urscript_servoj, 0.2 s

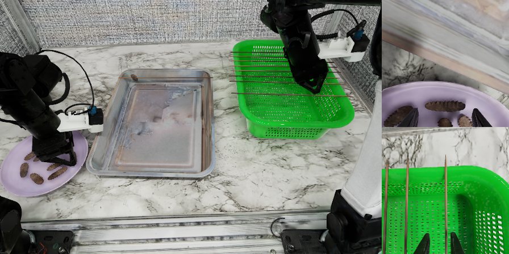R joints 11 108 89 -78 30 107, 334 -328 129, -3 -52 -85, -100 9 -2, 19. L joints -6 80 42 -50 6 61, 211 266 35, 3 -11 -99, -92 -39 2, 55. Camera -124 -39 500, 66 2 -75, 0 -100 -2
servoj([0.1855, 1.8927, 1.5583, -1.3662, 0.5286, 1.8744]) # right
rq_move(201) # right
servoj([-0.0997, 1.3942, 0.7366, -0.8768, 0.0989, 1.0644]) # left
rq_move(102) # left

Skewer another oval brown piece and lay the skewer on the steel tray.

servoj([0.1894, 1.8938, 1.5598, -1.4113, 0.5422, 1.8813]) # right
rq_move(203) # right
